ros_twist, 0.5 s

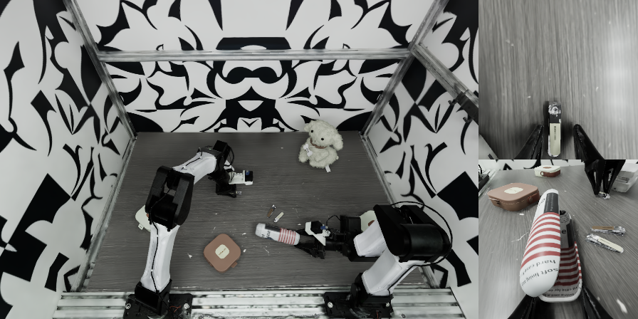R 207 -156 16, 25 90 -35, 96 -27 -1, 43. L 404 78 19, -2 -42 -91, -100 2 2, 28. Camera -122 67 885, 63 -1 -78, -1 -100 1

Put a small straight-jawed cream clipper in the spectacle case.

right_twist: {linear: {x: 0.000, y: 0.000, z: 0.000}, angular: {x: 0.00, y: 0.00, z: 0.00}}
right_gripper: {position: 0.000}
left_twist: {linear: {x: 0.000, y: 0.000, z: 0.001}, angular: {x: 0.00, y: 0.00, z: 0.00}}
left_gripper: {position: 0.027}
